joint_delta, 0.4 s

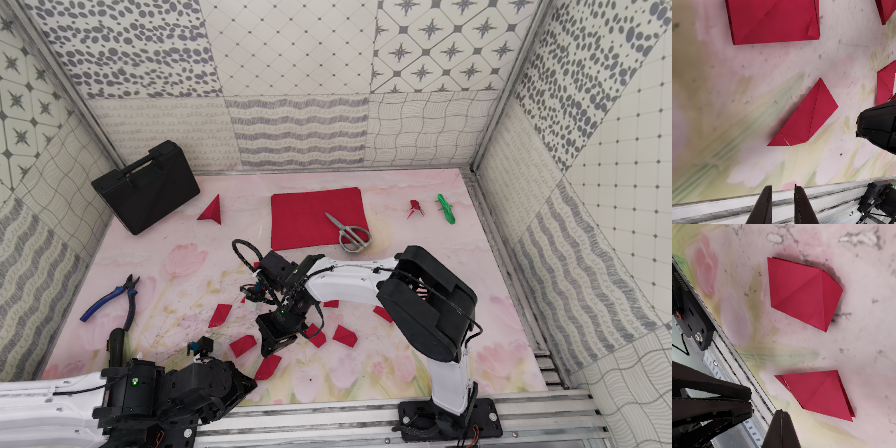R joints 55 109 70 -37 -38 21, 136 68 54, -41 52 -75, 45 -60 -66, 0. L joints -80 47 18 -27 -12 -106, 69 101 42, 27 -50 -82, 41 -71 57, 15. Camera -106 -68 794, 62 -3 -79, -5 -100 0

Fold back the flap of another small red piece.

R508513479524516492500 L524524464566490500501
